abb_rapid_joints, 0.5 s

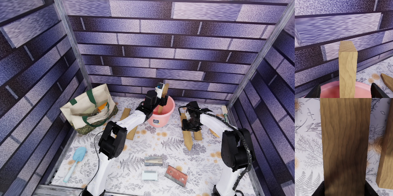R joints 12 107 79 -48 -3 15, 393 -216 75, 24 10 -97, -4 -99 -11, 48. L joints -33 131 107 15 0 -1, 574 -62 232, 83 -53 -15, -54 -84 1, 70. Camera -115 51 885, 70 -1 -71, -1 -100 1
T_ROB_R: MoveAbsJ [11.7,106.9,79.4,-48.1,-3.0,14.6], vmax, fine, tool0;
T_ROB_R: g_MoveTo 47.6;
T_ROB_L: MoveAbsJ [-33.0,131.0,107.2,15.0,0.3,-1.1], vmax, fine, tool0;
T_ROB_L: g_MoveTo 69.6;

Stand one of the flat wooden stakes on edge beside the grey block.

T_ROB_R: MoveAbsJ [10.7,84.8,66.1,-44.7,-16.0,21.2], vmax, fine, tool0;
T_ROB_R: g_MoveTo 29.4;
T_ROB_L: MoveAbsJ [-34.2,112.2,83.9,22.0,-1.5,-3.8], vmax, fine, tool0;
